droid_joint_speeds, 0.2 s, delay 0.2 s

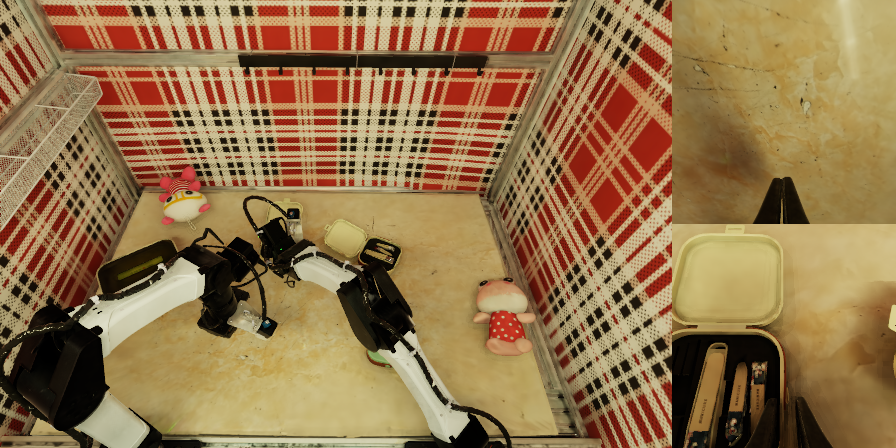R joints 42 145 116 -24 31 32, 511 43 29, 73 -4 -69, -4 -100 2, 13. L joints -31 93 68 -65 -1 80, 243 166 92, 0 1 -100, -94 35 1, 0. Camera -121 -60 883, 64 0 -76, 0 -100 1

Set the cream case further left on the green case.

[0.00, -0.01, 0.00, -0.01, -0.01, 0.00, 0.89, 0.00, 0.00, 0.00, 0.00, 0.00, 0.00, 1.00]
